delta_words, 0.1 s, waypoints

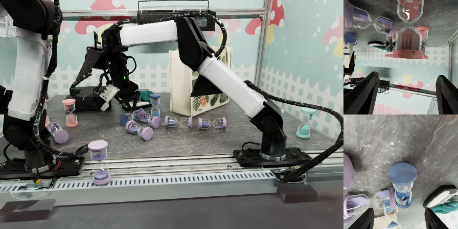R -161 262 830, 7 92 38, -71 -22 67, 59. L -465 221 651, 17 65 74, -98 0 22, 64. Camera 346, 0 34 94, 100 0 0

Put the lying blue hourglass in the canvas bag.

R left 17 away 2 tipaway 1 ccw 2 tipleft 2 close 1 L right 1 tipaway 0 open 1
